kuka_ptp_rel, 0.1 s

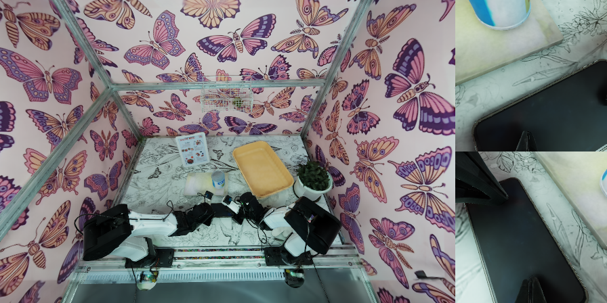R joints 43 86 17 28 -16 -14, 202 -45 24, 33 71 -62, 90 -43 -1, 0. L joints -62 85 28 5 -24 -28, 207 50 34, 62 -32 -72, -44 -90 2, 0. Camera -120 -51 891, 63 1 -77, -1 -100 -2

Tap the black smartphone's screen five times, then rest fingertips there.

L: PTP_REL {A1 0.06, A2 0.08, A3 0.09, A4 -1.60, A5 0.59, A6 0.08}
